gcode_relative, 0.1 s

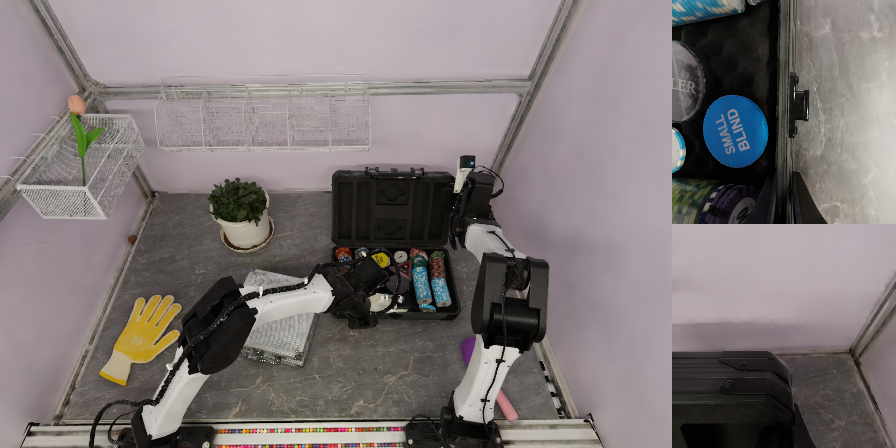R 571 -384 198, 93 -4 -37, -5 -100 0, 7. L 282 -153 35, 17 -41 -90, -98 0 -19, 11. Camera -122 -61 895, 63 0 -77, -1 -100 -1

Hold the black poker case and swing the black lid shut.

T1 G91 G1 X-17.9 Y0.7 Z1.7 A-0.1 B-0.8 C0.1 S2.6
T2 G91 G1 X-0.8 Y-0.2 Z0.0 A0.0 B0.1 C-0.5 S0.0
